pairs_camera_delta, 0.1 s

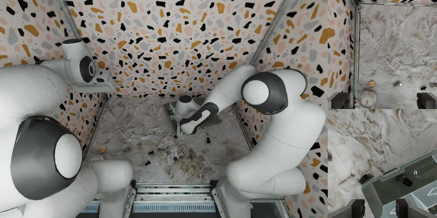R 108 128 952, -3 65 76, 11 -75 65, 36. L -345 -71 723, -1 65 76, 100 -2 3, 78. Camera 894, 1 -65 -76

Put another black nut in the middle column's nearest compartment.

R: position x=-8 y=+68 z=-69 rotation rx=+0.7 ry=-2.8 rz=-4.7 grip=+1 | L: position x=+0 y=+0 z=+0 rotation rx=-0.1 ry=+0.0 rz=+0.0
